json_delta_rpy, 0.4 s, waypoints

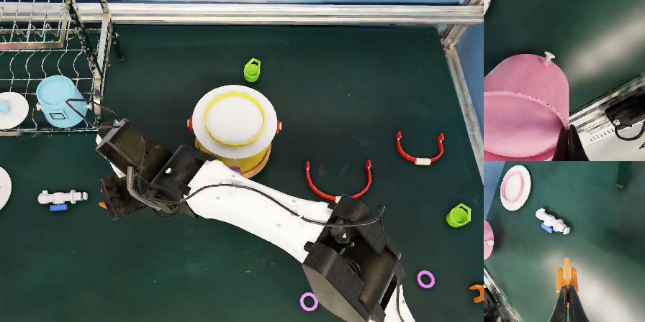R 289 179 113, 16 58 -80, 52 -74 -43, 4. L 134 437 117, -3 -3 -100, -58 -81 4, 3. Camera -4 4 866, 43 -6 -90, -3 -100 5

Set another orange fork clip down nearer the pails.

{"right": {"position": {"x": -40.6, "y": -15.5, "z": -36.8}, "rotation": {"roll": -13.9, "pitch": 20.1, "yaw": -14.2}, "grip": 0.00}, "left": {"position": {"x": -0.2, "y": -0.1, "z": -0.1}, "grip": 0.00}}
